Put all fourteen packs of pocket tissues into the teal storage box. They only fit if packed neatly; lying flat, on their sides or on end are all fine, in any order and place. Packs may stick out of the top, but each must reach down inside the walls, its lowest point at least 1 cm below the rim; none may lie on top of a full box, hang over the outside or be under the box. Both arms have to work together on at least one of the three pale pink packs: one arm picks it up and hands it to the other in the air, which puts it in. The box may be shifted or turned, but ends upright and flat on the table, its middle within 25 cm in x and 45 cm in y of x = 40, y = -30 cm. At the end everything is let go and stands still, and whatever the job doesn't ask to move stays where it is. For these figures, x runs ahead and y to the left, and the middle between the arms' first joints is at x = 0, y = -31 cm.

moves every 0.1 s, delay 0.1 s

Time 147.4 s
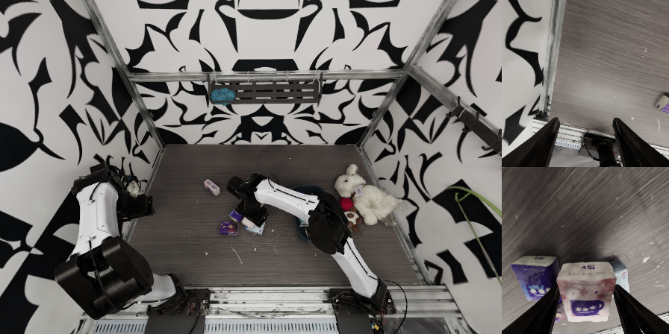C552 R498692333499600499580501440068 L400661324496599513597500526070

hold
hold
hold
R499499500500500500471
R499499500500500500471
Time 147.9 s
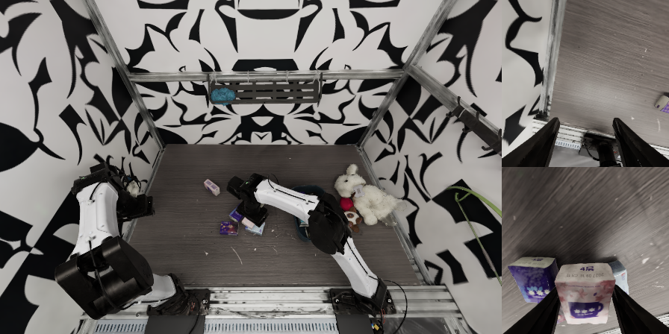C552 R498692333500600500580500440056 L400661324496599513597500526070

R500499500500500500485
R500499500500500500493
R500499500500500500493
R500499500500500500493
R500485500
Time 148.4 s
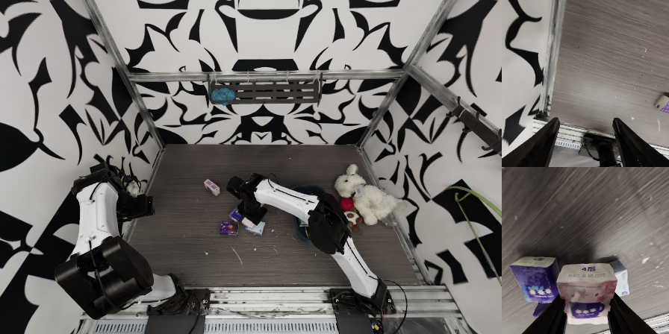C552 R498692333500600500580500440041 L400661324496599513597500526070

R500472500
R505452501500495500490
R512440501499490499490
R528453504498486497490
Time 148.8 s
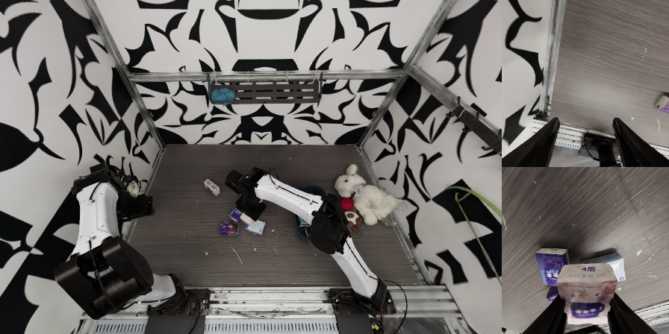C552 R497682335497600502581503442041 L400661324496599513597500526070

R542470507497484496490
R553487510496483494490
R543485511498486498490
R537479513502485502490
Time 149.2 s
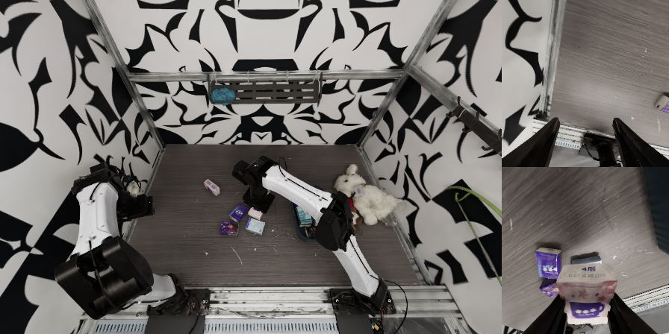C552 R507676337502600497588497452041 L400661324496599513597500526070

R536479513503483503490
R540482516503482503490
R531485516503485504490
R533487519504485504490
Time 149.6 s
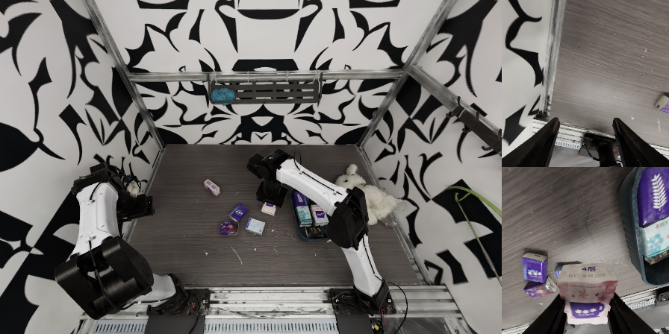C552 R519673340503600496593495464041 L400661324496599513597500526070

R533489518504483504490
R538488519504482504490
R530487518504485505490
R531488518504484505490
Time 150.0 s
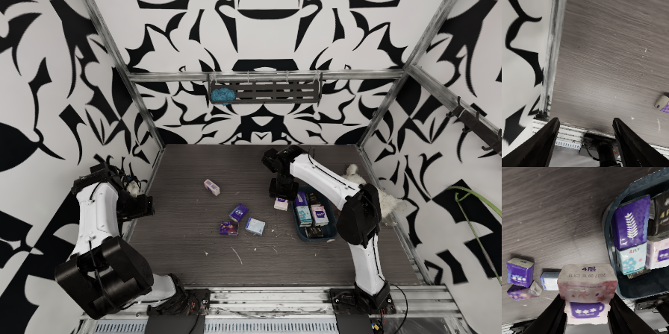C552 R530673346503600495597496475041 L400661324496599513597500526070

R532490517504483504504
R534491516504482504500
R533492517504484504490
R528492515505485504490
